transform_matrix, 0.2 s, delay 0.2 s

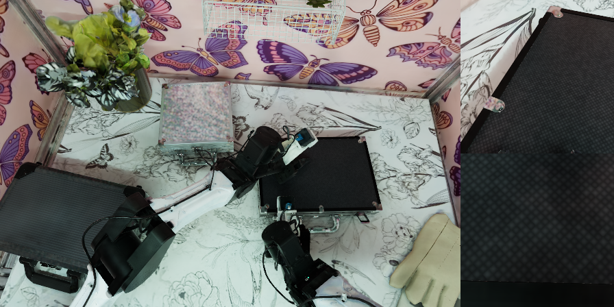R 305 -124 15, 67 8 -74, 15 -99 2, 7. L 477 -165 75, 45 -77 -45, -87 -49 -4, 37. Camera 141 -17 775, 42 5 -91, 10 -100 -1
right matrix: 0.732 0.149 0.665 0.305 0.125 -0.989 0.083 -0.124 0.670 0.022 -0.742 0.015; gripper: 0.007
left matrix: 0.189 -0.873 0.449 0.477 -0.407 -0.486 -0.774 -0.165 0.894 -0.037 -0.447 0.075; gripper: 0.037

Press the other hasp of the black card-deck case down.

right matrix: 0.706 0.147 0.693 0.298 0.100 -0.989 0.108 -0.173 0.701 -0.007 -0.713 0.096
left matrix: 0.240 -0.874 0.422 0.469 -0.456 -0.485 -0.747 -0.159 0.857 -0.013 -0.515 0.047; gripper: 0.038
